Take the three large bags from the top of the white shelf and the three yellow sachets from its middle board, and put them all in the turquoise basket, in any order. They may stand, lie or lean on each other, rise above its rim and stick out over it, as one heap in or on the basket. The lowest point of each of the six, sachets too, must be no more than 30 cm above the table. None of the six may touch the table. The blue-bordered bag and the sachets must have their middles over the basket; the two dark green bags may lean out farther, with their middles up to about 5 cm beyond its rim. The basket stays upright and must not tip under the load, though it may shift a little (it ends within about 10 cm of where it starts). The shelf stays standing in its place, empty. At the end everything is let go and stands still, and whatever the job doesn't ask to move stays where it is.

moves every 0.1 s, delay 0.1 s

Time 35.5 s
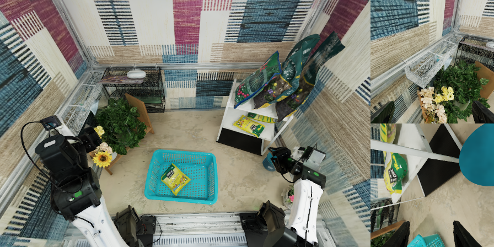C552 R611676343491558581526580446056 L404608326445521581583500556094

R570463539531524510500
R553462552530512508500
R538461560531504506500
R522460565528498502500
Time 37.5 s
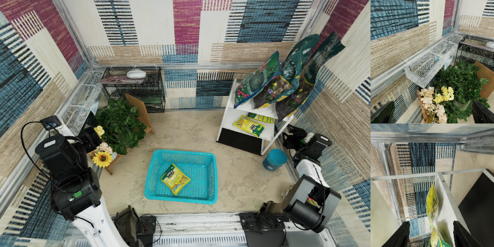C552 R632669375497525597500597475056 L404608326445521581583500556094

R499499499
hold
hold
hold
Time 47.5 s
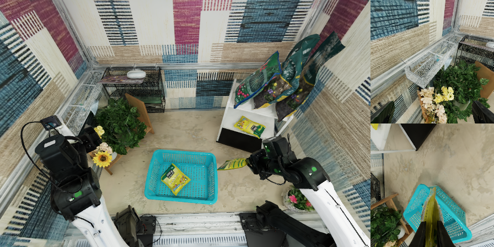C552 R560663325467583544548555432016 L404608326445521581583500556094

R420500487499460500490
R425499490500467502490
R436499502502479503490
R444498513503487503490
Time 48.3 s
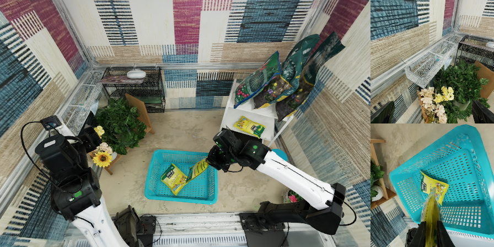C552 R520672331452584526571554455016 L404608326445521581583500556094

R482534524504505502490
R491545515502504500490
R497548508
R498544506
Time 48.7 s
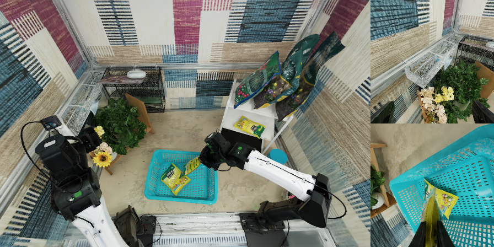C552 R516684335451583529569556455016 L404608326445521581583500556094

R498537506
R498532506
R498526505
R499523504
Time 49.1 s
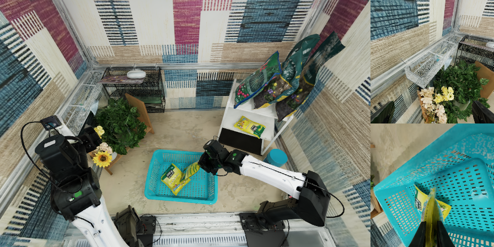C552 R516694336450581530568558455015 L404608326445521581583500556094

R500519502
R502516501498501497490
R503514499498501496490
R504513498497500496490
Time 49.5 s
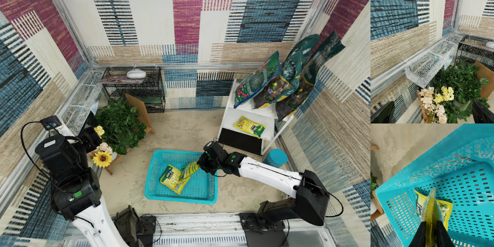C552 R515695337449580532566561456015 L404608326445521581583500556094

R504512497497500496490
R504512497497500496490
R504511497497500496490
R504511497497500496490
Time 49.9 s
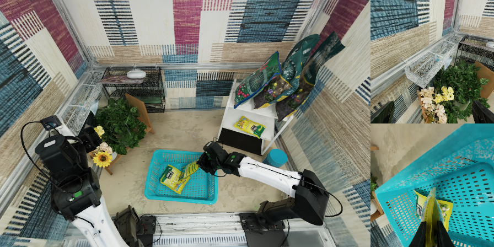C552 R515696337449580532566561456015 L404608326445521581583500556094

R504510496497500496490
R504509496498500496490
R505508496498500496490
R506508497498500496490
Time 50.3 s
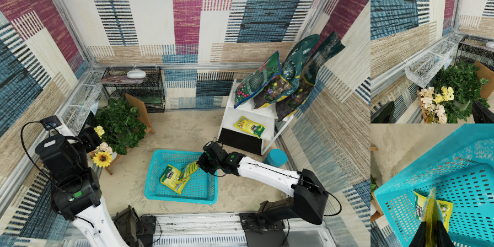C552 R515697338449580532566560455015 L404608326445521581583500556094

R506507497498500496490
R505507497498500496490
R503503497498500497540
R501500499498500497540
R500498499499500498531
R495486503503500502500
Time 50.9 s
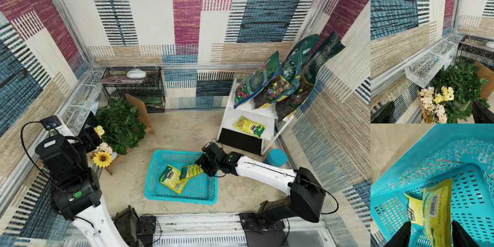C552 R518703335456586527571551451055 L404608326445521581583500556094

R493471505505500506500
R494464505506500507500
R502450503508498507500
R510438502511495507500
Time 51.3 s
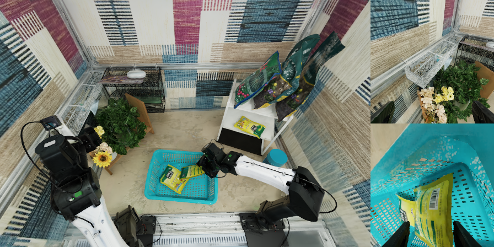C552 R519702334458587525572549451056 L404608326445521581583500556094

R520436507517488506500
R526443513522482505500
R530457517527476501500
R532468516530471497500
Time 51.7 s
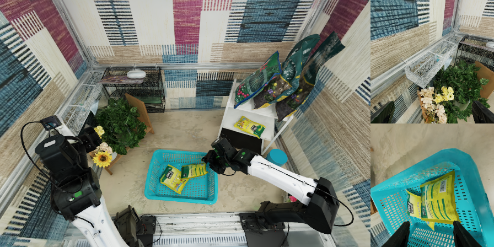C552 R528688338454582534575556466056 L404608326445521581583500556094

R534476513534467493500
R534476515539464491500
R534471517544463488496
R533466520549463486500
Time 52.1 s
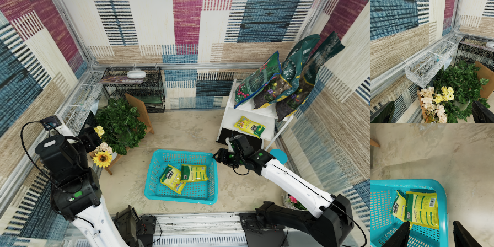C552 R544687342454578543587550501055 L404608326445521581583500556094

R532464520551464482500
R532464520552465479500
R531464518552467474500
R531464517552469471500
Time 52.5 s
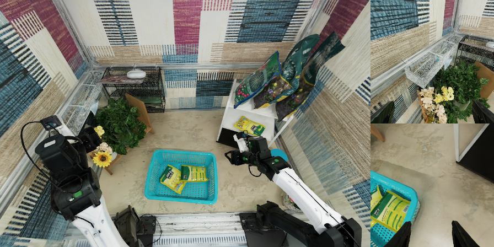C552 R559684347456568558589523540053 L404608326445521581583500556094

R531463515551471467500
R531462515550473465500
R531462513549475461500
R531462511547477459500
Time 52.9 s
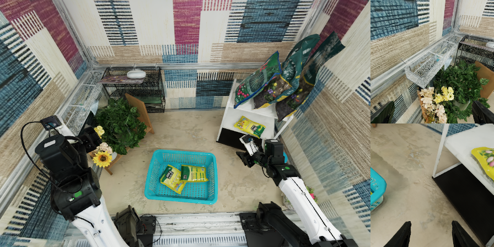C552 R574681351463557573578476558053 L404608326445521581583500556094

R531462509545479455500
R531461507543481453500
R530462505540483451500
R530462503538485449500
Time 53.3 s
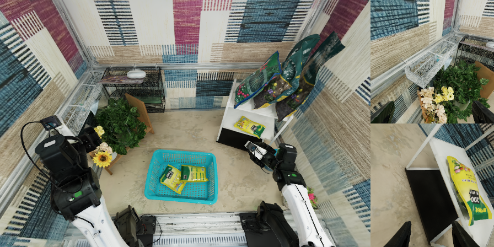C552 R588678353475546585550431552053 L404608326445521581583500556094

R525463502534486452500
R521465501530488455500
R512467501524490464500
R505469501520491472500
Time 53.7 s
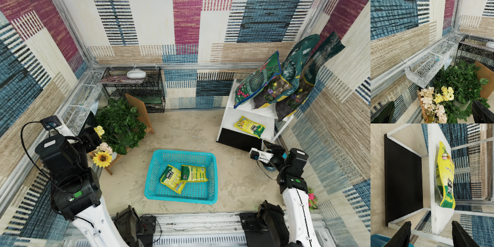C552 R598675353485536592513408538053 L404608326445521581583500556094

R499472501516492482500
R496475500513494488500
R494477500511495493500
R494478500510495495500
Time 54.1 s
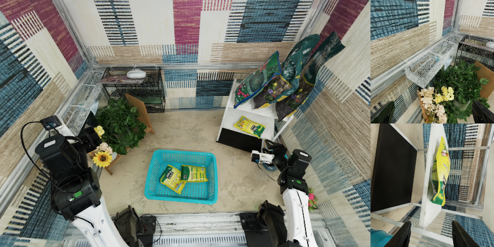C552 R600673353486533593500406534053 L404608326445521581583500556094

R494478500510496496500
R494478500510496496500
R495481500509497497500
R497487500506497498500
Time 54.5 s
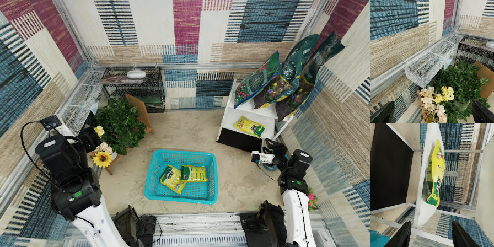C552 R599669353485528595496404527053 L404608326445521581583500556094

R498495500503498500500
hold
hold
R501502500
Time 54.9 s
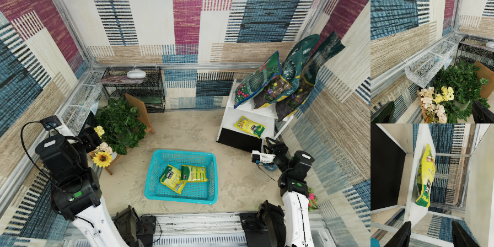C552 R597667353482524596494403523053 L404608326445521581583500556094

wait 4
R501504505
R501506510
R499509522
R498509531
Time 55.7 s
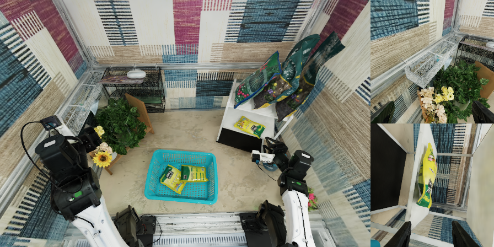C552 R598669355482525595495403525053 L404608326445521581583500556094

R497506534
R499501533503503499500
R501495529504504498500
R501488526506503498500
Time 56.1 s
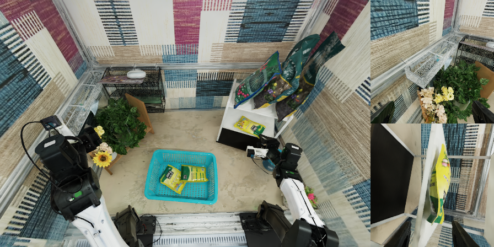C552 R596677365480531593496405531053 L404608326445521581583500556094

R501484523507503498500
R501483520507503498500
R501482515506503498460
R502482510506502499460
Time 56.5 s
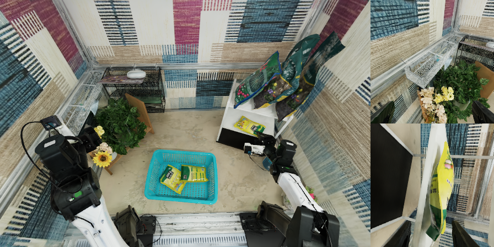C552 R595678369482530594495405530034 L404608326445521581583500556094

R503482508505502499467
R502486506504502499483
R502487506504502499484
R502486506504501499484
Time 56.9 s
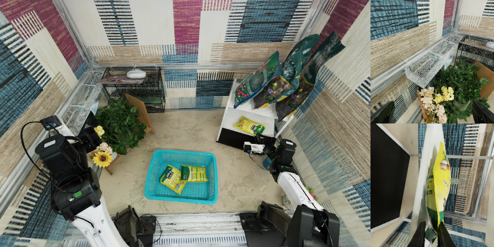C552 R595677370482529594496404528017 L404608326445521581583500556094

R502487505504501499490
R502487504504501499490
R501488503504501499490
R500488502503500499490
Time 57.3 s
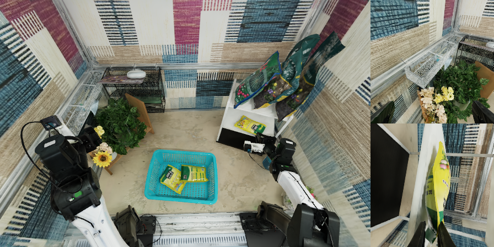C552 R596677371484529595496404528017 L404608326445521581583500556094

R498490502503499500490
R498492501
R498496500
R498497499
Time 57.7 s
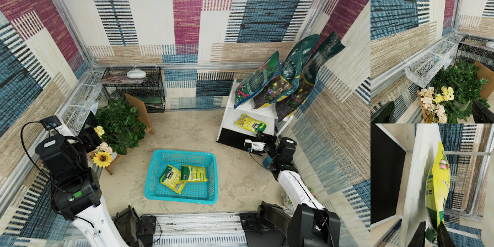C552 R596675372484527595496404527017 L404608326445521581583500556094

R498497499
R498497499
R498498499
R498498499
R499498500
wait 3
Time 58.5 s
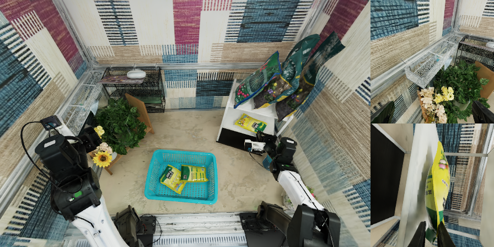C552 R596674372483526595495403526017 L404608326445521581583500556094

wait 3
R501496496
R501491493
R501486482
R500486473499500500490
R492491465496500500490
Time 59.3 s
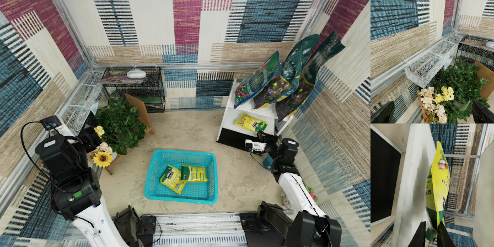C552 R595668368483522596495403522017 L404608326445521581583500556094

R484499461492499500490
R472512455484497500490
R466522451479497499490
R463526453476495497490
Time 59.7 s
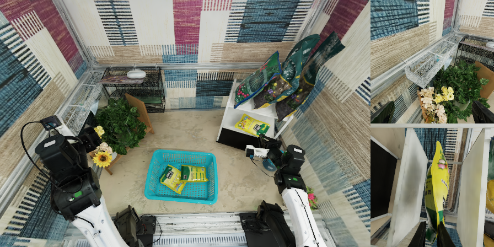C552 R586662354478523595493403522016 L404608326445521581583500556094

R465527455476494495490
R459528462476489493490
R452530467476484492490
R444528471478480490490
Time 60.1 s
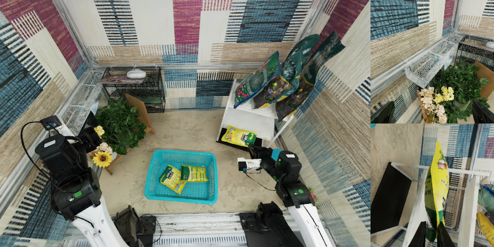C552 R568662341460536585484407532016 L404608326445521581583500556094

R441524474480478489490
R437520476483479488490
R435516477485480487490
R433514475488483487490
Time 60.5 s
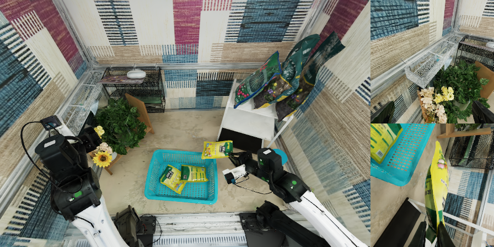C552 R543666331440553560464415538016 L404608326445521581583500556094

R433512474491485488490
R437513475493490489490
R442512478495494490490
R447512493497502492490
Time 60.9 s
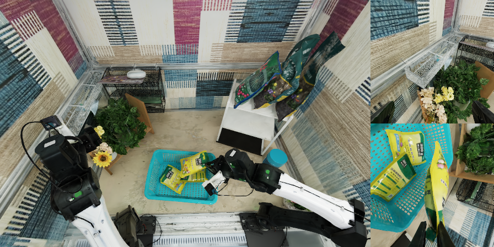C552 R518670320435565539446424536016 L404608326445521581583500556094

R449515507498508493490
R451524523499515494490
R451531533499519494490
R460539533500519495490
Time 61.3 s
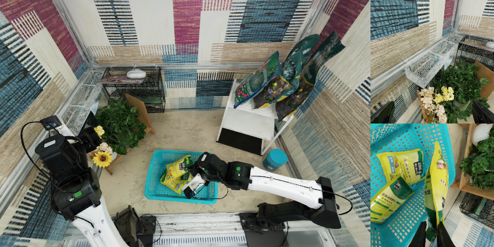C552 R499677322442571540444429543016 L404608326445521581583500556094

R469543530501517496490
R485545521502512497490
R494545514503509498490
R500542508503506499490
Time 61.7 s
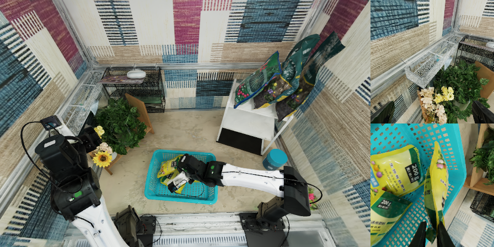C552 R490690328447572546448430550016 L404608326445521581583500556094

R505545505502505497490
R506540504502504496490
R506534504502503495490
R506524504502503495490
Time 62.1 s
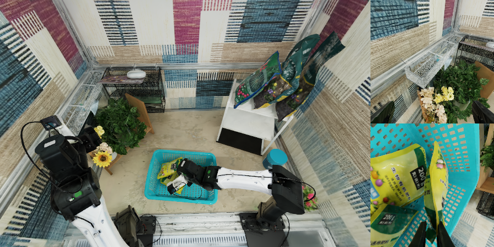C552 R490699329447571547450430551016 L404608326445521581583500556094

R507518504502503495490
R508516503502503495490
R510517502502503494490
R511519502501503493490
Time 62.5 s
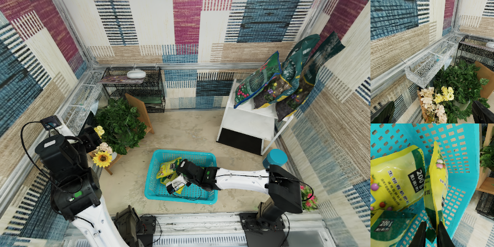C552 R488699329446569548452428550016 L404608326445521581583500556094

R512519501501503492490
R511517500500502493490
R508512500500501494490
R508511500500501495490
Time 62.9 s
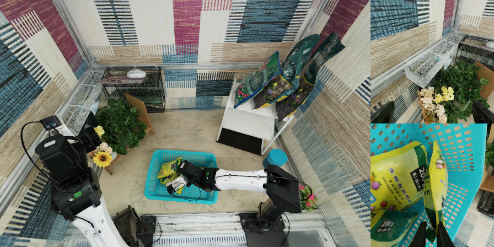C552 R489701330448570549451428550015 L404608326445521581583500556094

R508511500500501495490
R508511500499501495490
R508510500499500495490
R508510500499500495490
